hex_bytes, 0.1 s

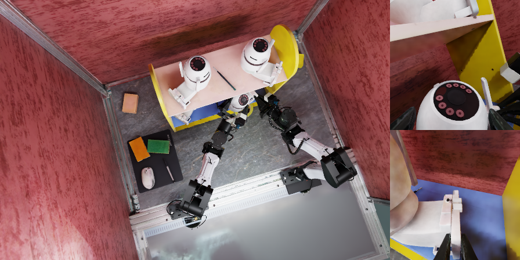R 292 1134 329, -63 18 75, 77 -1 64, 10. L 183 1022 271, 49 -18 86, 84 38 -40, 77. Camera 1328, 0 99 15, 100 0 0

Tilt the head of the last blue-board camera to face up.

800800800800800800FFF7F97EB7FF805800721380
